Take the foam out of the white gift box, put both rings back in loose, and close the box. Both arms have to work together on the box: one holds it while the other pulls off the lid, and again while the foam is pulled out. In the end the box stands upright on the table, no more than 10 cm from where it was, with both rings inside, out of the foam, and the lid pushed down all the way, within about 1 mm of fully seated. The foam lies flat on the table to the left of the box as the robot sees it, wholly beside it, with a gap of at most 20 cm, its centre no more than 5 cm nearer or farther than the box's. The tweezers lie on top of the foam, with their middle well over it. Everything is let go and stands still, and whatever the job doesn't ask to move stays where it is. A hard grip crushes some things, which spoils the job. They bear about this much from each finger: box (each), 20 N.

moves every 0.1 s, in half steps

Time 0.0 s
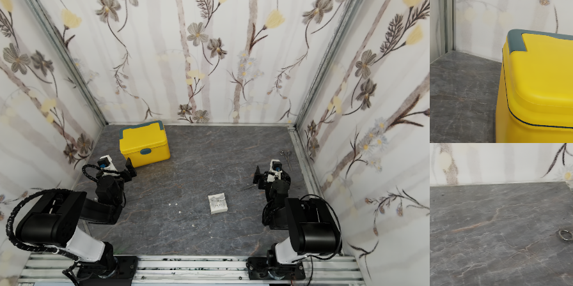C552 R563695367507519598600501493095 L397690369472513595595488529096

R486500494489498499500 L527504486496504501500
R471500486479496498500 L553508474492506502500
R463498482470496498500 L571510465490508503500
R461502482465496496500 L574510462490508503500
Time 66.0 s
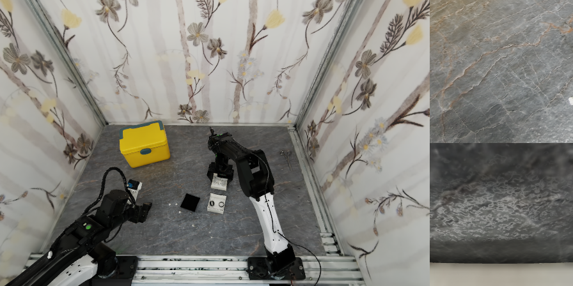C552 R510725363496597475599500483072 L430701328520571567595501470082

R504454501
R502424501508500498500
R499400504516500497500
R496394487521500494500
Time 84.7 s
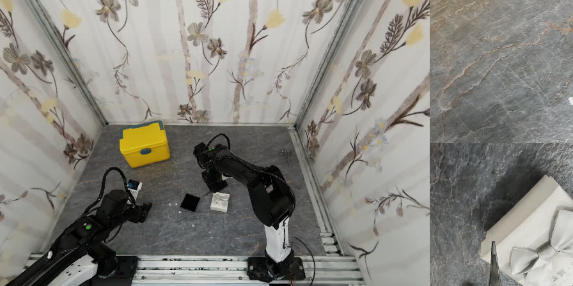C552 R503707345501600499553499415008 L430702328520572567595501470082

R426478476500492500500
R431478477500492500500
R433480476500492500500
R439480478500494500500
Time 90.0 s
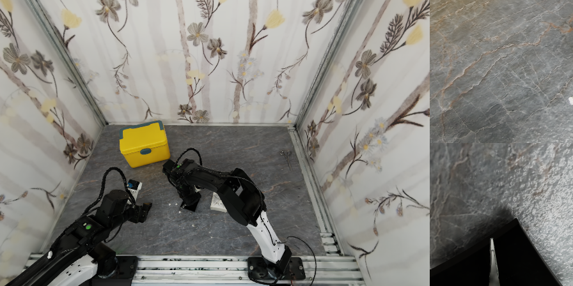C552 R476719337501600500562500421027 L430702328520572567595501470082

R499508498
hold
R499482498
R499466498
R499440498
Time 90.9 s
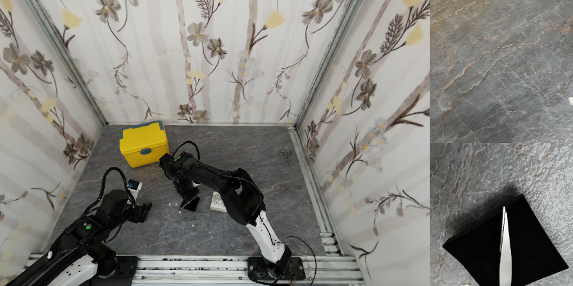C552 R475710338501600499562499422027 L430702328520572567595501470082

R510434491
R514456490
R508462493
R503460497
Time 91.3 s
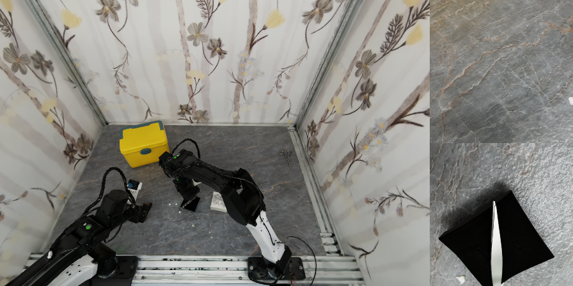C552 R476707337503600498562496422027 L430702328520572567595501470082

R502460499
R500464500504500505500
R499472502
R498488501
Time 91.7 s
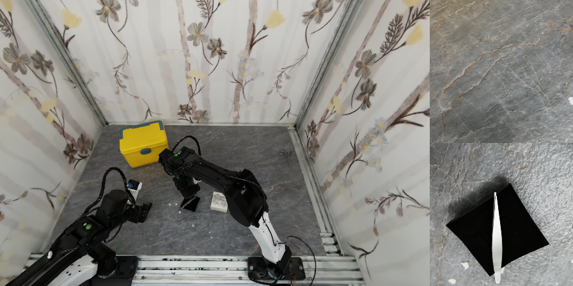C552 R476702337501600500562499422027 L430702328520572567595501470082

hold
R500506500
R500506500
R500506500
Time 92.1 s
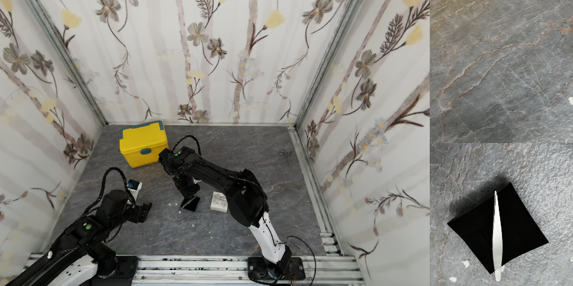C552 R476701337501600500562499422027 L430702328520572567595501470082

R500506500
R500506500
R500504500
R500504500
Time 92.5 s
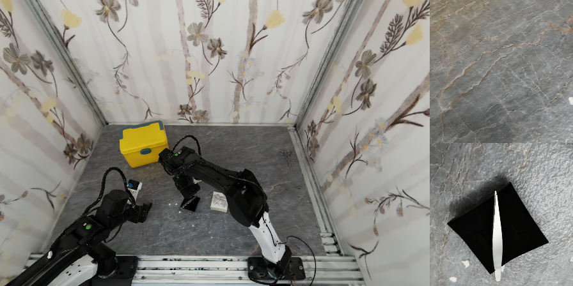C552 R476701337501600500562499422027 L430702328520572567595501470082

R500506500
R500504500
R500504500
R500504500
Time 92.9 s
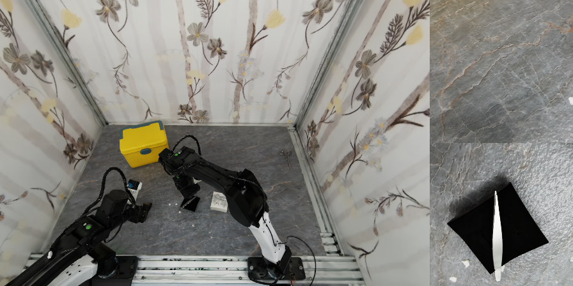C552 R476701337501600500562499422027 L430702328520572567595501470082

R500504500
R500504500
R500504500
R500504500
R500504500
R500504500
R500504500
R500504500
done
